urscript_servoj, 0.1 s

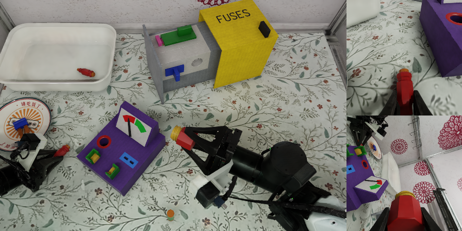R joints 37 69 19 47 -26 -71, 235 -32 210, 45 89 -2, 29 -13 95, 38. L joints 35 92 25 -3 56 66, 272 321 21, 63 -59 -51, -68 -74 1, 21. Camera 15 5 708, 49 -1 -87, -1 -100 0
servoj([0.6395, 1.2102, 0.3378, 0.8255, -0.4490, -1.2452]) # right
rq_move(153) # right
servoj([0.6107, 1.6098, 0.4315, -0.0550, 0.9734, 1.1504]) # left
rq_move(199) # left

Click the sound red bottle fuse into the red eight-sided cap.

rq_move(255) # right
servoj([0.5520, 1.4846, 0.5606, -0.3608, 1.0080, 1.2401]) # left
rq_move(255) # left
